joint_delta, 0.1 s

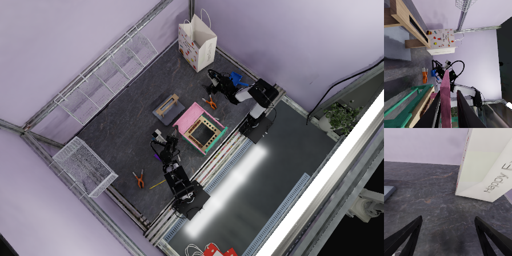R joints 0 90 20 45 -1 -2, 380 -307 71, 91 0 -42, 1 -100 3, 91. L joints -19 94 20 78 45 -87, 294 72 178, 43 -90 5, -10 1 99, 25. Camera -11 290 1498, 18 -20 -96, -74 -67 0

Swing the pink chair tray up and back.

L497418500490500562498
